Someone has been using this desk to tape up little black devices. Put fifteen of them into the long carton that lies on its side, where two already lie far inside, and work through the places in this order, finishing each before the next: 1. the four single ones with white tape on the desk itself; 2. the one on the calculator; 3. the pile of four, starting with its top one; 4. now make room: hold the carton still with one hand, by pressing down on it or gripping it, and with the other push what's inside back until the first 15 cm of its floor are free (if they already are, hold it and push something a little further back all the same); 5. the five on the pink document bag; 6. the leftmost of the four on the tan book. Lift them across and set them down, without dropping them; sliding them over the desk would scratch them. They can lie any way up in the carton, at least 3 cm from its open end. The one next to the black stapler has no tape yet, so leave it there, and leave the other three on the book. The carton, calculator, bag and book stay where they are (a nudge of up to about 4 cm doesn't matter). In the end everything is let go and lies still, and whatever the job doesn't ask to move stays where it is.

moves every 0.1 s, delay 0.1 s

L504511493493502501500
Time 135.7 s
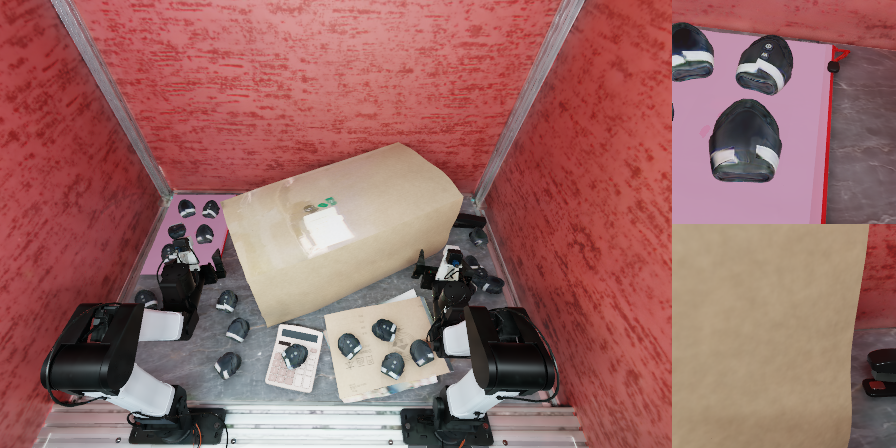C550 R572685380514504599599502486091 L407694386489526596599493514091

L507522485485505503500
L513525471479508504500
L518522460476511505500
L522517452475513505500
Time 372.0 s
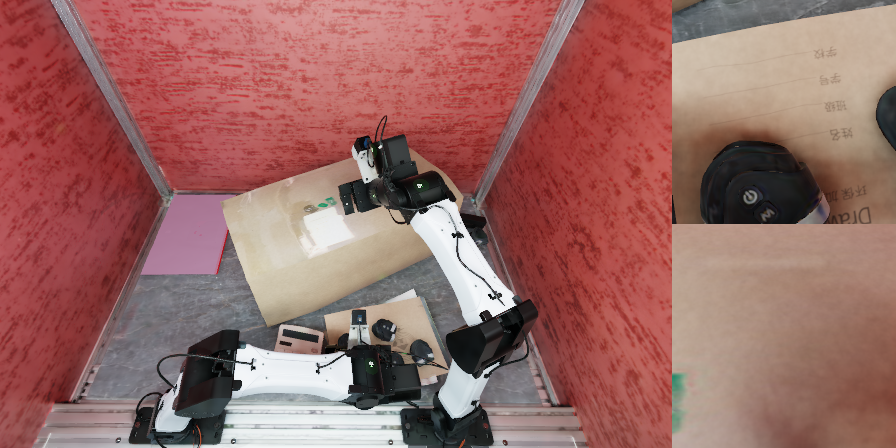C550 R515639392469566569591500541090 L516701321499573569600495506090

L497533519502498502500
L490525519502499503500
L484522518502498506500
L480521514501498509500
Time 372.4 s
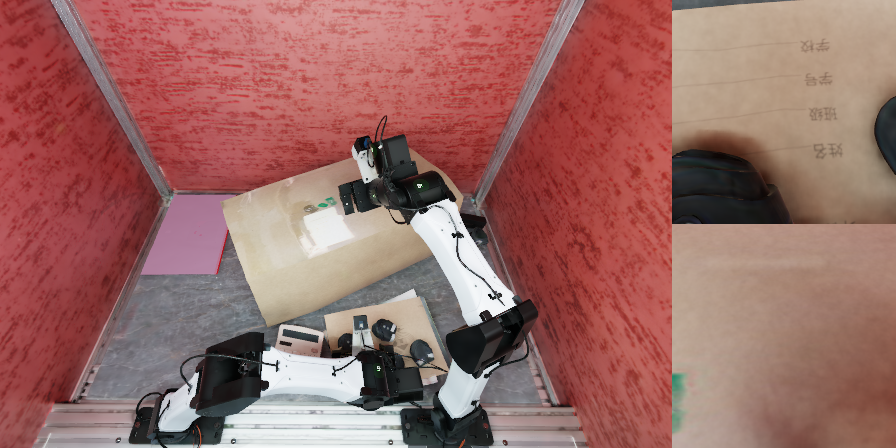C550 R515639392469566569591500541090 L517708324500571570600494507090

L482518512500498507500
L484517511500498507500
L485517511499498506500
L487515510499498505500
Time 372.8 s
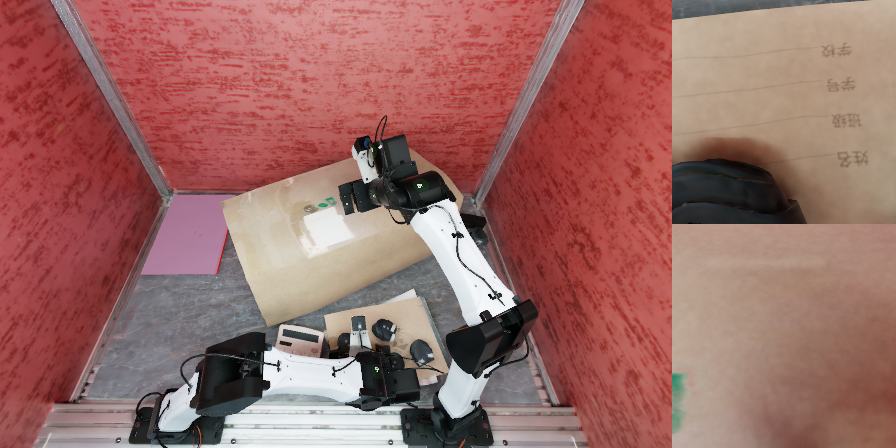C550 R515639392469566569591500541090 L516709325499571571600495506090

L487515510499498505500
L488515510499497505500
L490513510499497504500
L493512508499498503500
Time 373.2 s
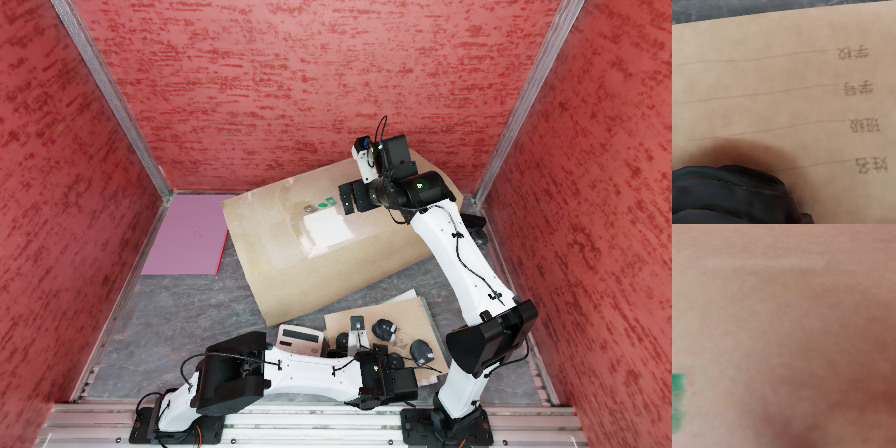C550 R515639392469566569591500541090 L513710326496570571600498508090

L496510504
L498503497
L499496493
L499494494
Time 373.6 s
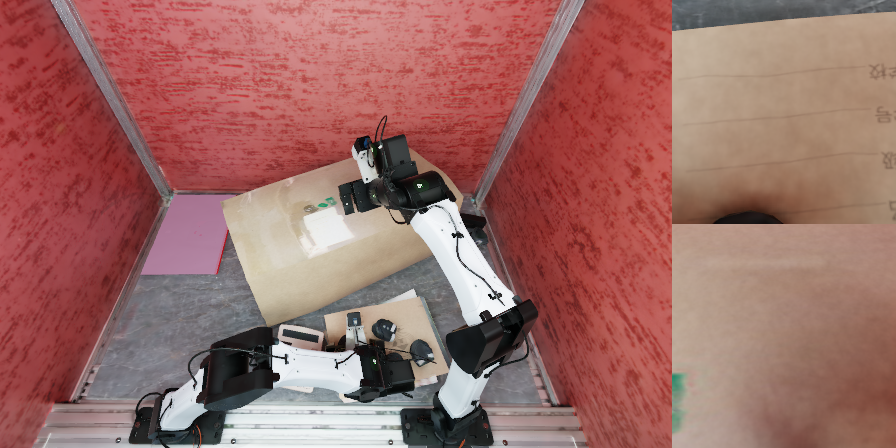C550 R515639392469566569591500541090 L513714329494571571599498511090

L498494495
L499494495
L499494496
L500494498
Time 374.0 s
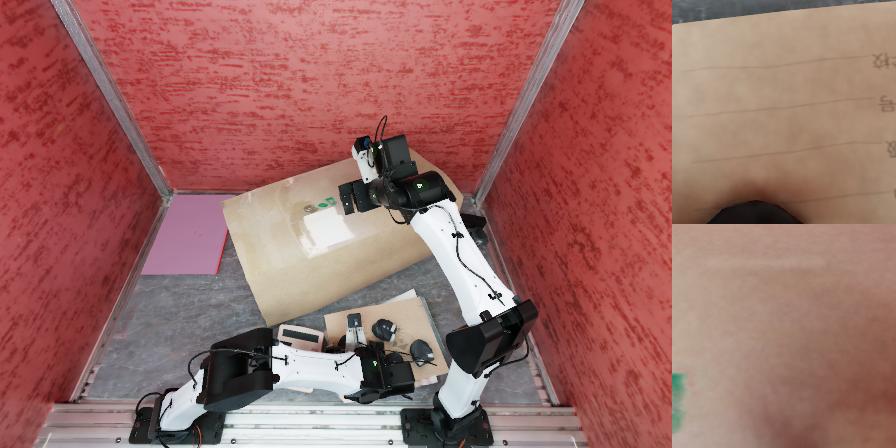C550 R515639392469566569591500541090 L512714328493571570600500509090

L501494500
L501494501
L502494501
L501494501
L502495501
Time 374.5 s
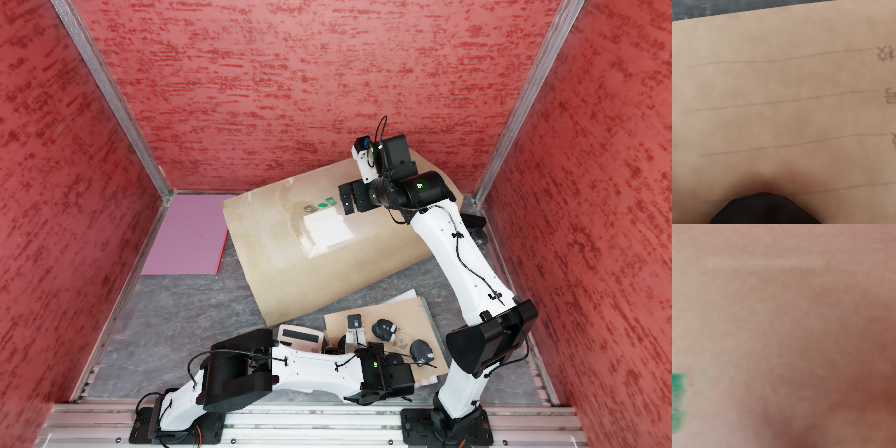C550 R515639392469566569591500541090 L512714328493571570600501509090

L502496501
L502498501500500499460
L501500501500500499460
L501500501500500499460
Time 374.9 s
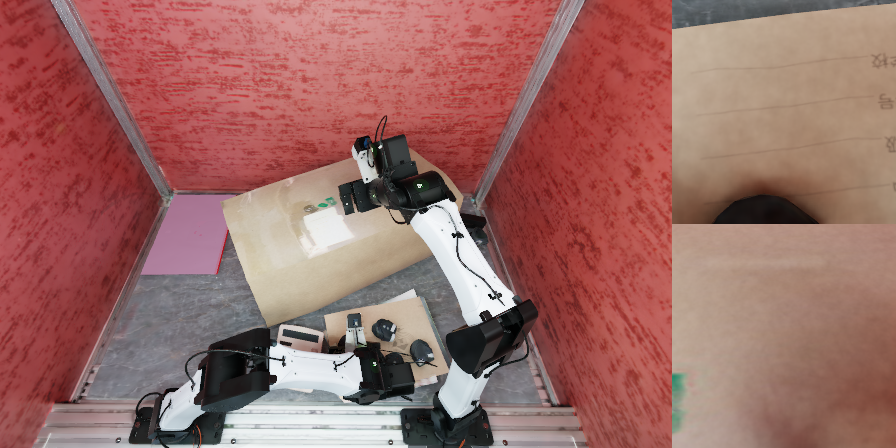C550 R515639392469566569591500541090 L512713328493571570600501509054

L502500501500500499460
L502500501500500499460
L501500501500499499460
hold
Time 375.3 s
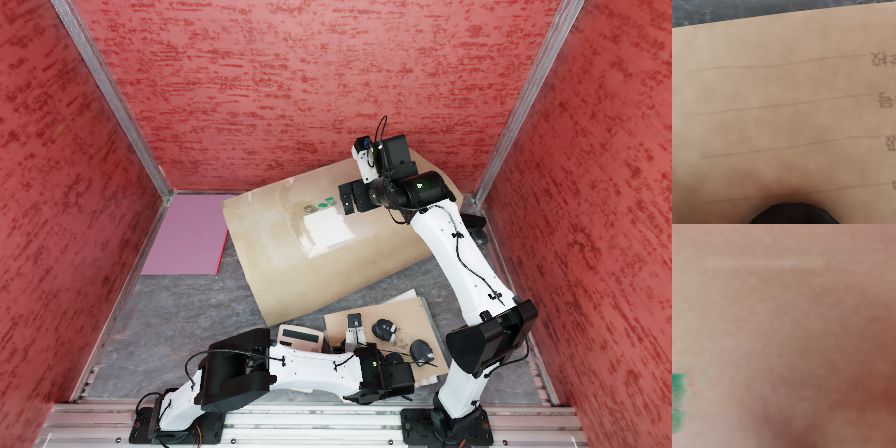C550 R515639392469566569591500541090 L512713328494571570600500509054

hold
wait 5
L500494500500500498490
L500488500501500497490
L501475497500504495490
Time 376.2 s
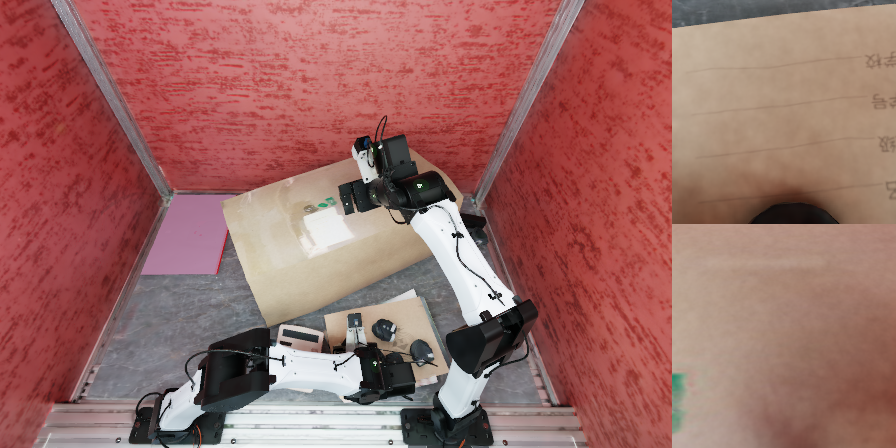C550 R515639392469566569591500541090 L513712328494571570600499509054

L502465494499508493490
L486464490498516498490
L471469486498524504490
L448480484499531511490
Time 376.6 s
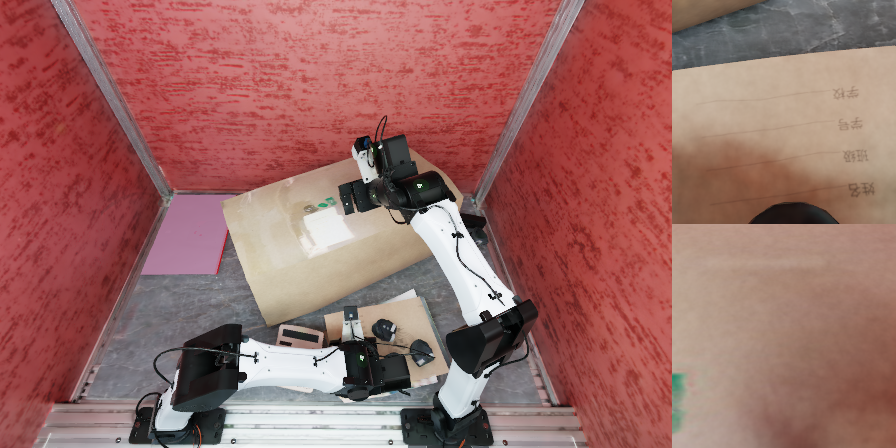C550 R515639392469566569591500541090 L506699326507572569600494496054

L438486484500536514490
L432492487502537514490
L432494491504536511490
L437498495506532507490
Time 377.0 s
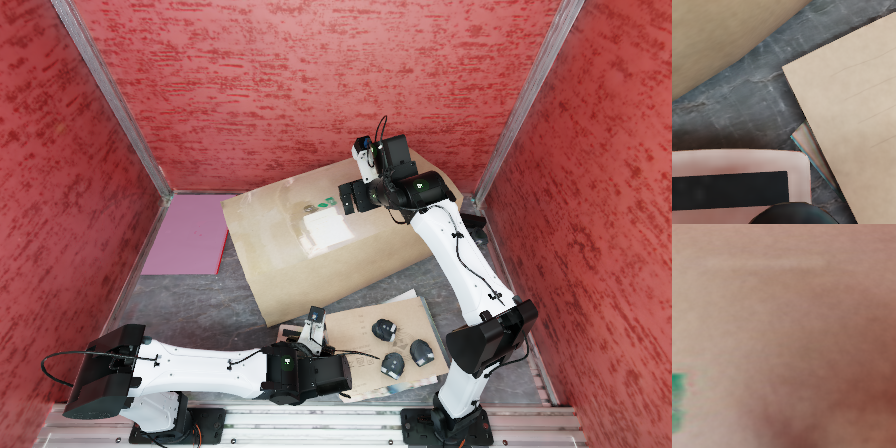C550 R515639392469566569591500541090 L483694321520574565594504467054

L440500500508528504490
L448502503510523500490
L453504506511519498490
L459503513513512494490
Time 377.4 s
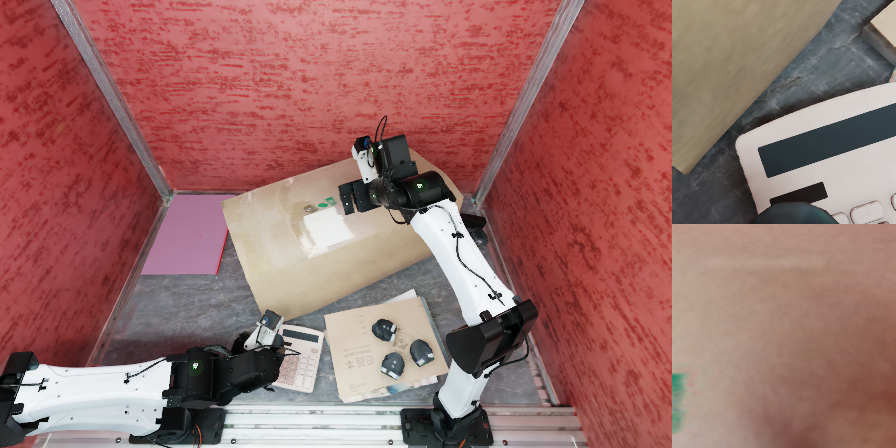C550 R515639392469566569591500541090 L461693322535567565586505449054

L463502520515507490490
L470499532515500490490
L476496542514495492490
L487496545510496496490
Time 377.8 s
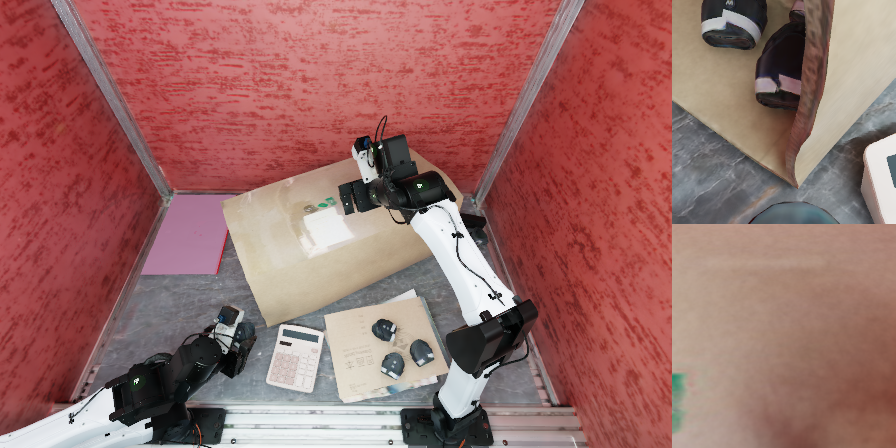C550 R515639392469566569591500541090 L444693332535554576591501458054

L494493545508499497490
L503492545507504497490
L506492546507507497490
L509489548509510496490
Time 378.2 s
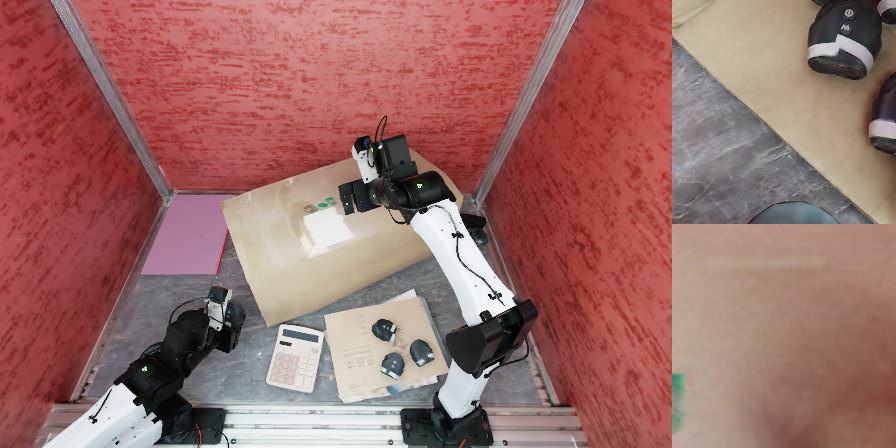C550 R515639392469566569591500541090 L437696345526556579595502468054

L511484551511512495490
L513479556514514495490
L515473561516516494490
L517475565518518494490
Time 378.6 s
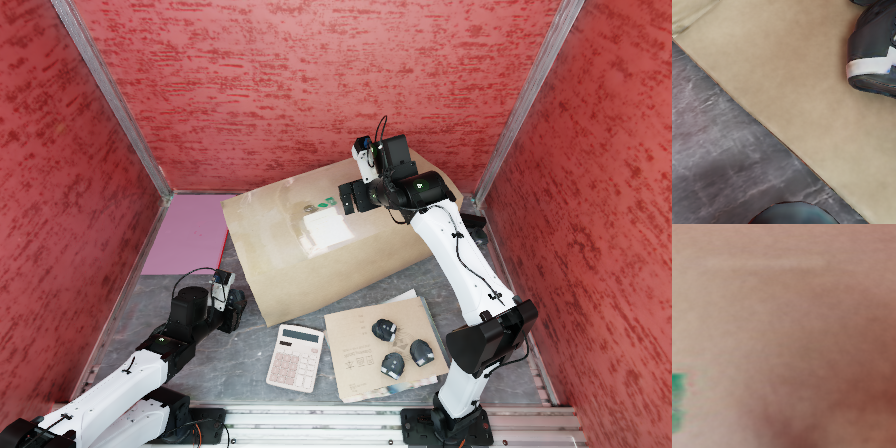C550 R515639392469566569591500541090 L436702359530560575593499464054

L519477567519520494490
L522486567517519495490
L523493564514517496490
L523500555510512497490
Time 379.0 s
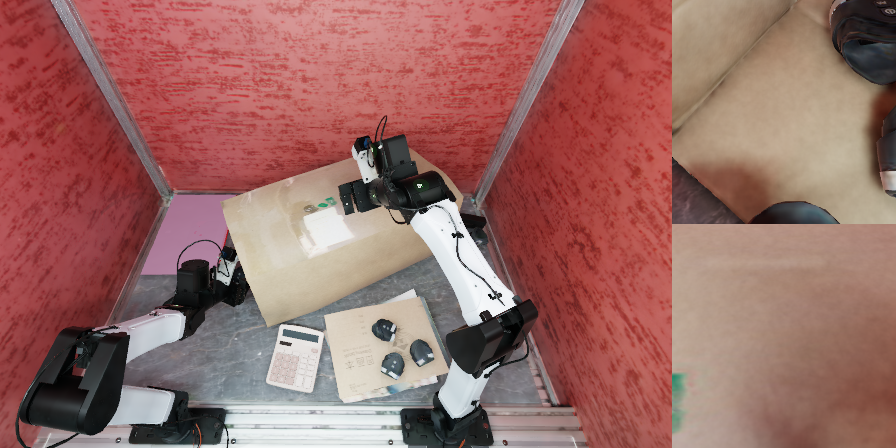C550 R515639392469566569591500541090 L439704378541555572588496452054

L521506547506508499490
L521508537503504500490
L523510530501503501490
L526510522500503502490
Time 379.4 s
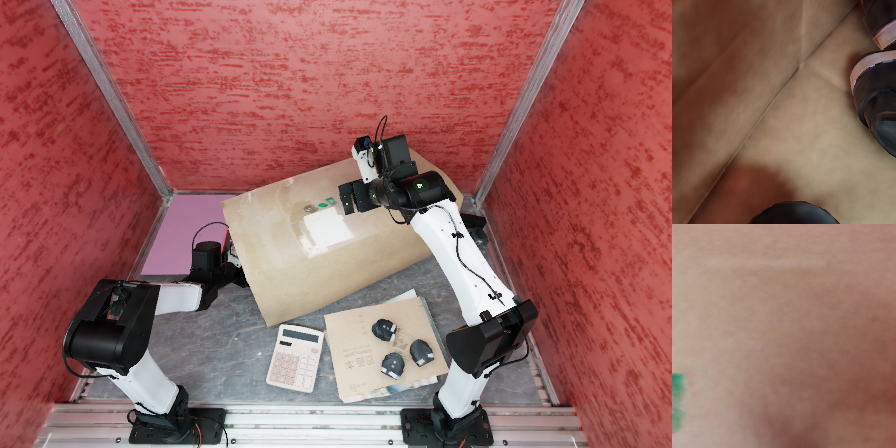C550 R515639392469566569591500541090 L445707392544555571586497449054

L525513517498502502490
L520516512497502503490
L516519509496502503490
L514517508497502502490
